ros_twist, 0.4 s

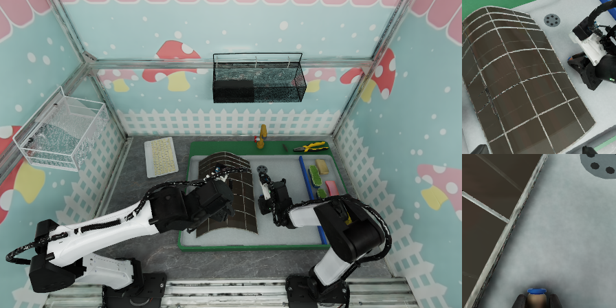R 340 -149 23, 65 27 -70, 39 -92 0, 17. L 205 27 267, 64 -29 -71, -41 -91 0, 64. Camera -126 -7 878, 64 0 -77, 2 -100 2

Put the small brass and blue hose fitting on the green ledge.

right_twist: {linear: {x: 0.006, y: -0.006, z: 0.094}, angular: {x: -0.03, y: -0.01, z: 0.00}}
right_gripper: {position: 0.010}
left_twist: {linear: {x: -0.023, y: -0.009, z: -0.019}, angular: {x: 0.31, y: -0.32, z: -0.23}}
left_gripper: {position: 0.064}
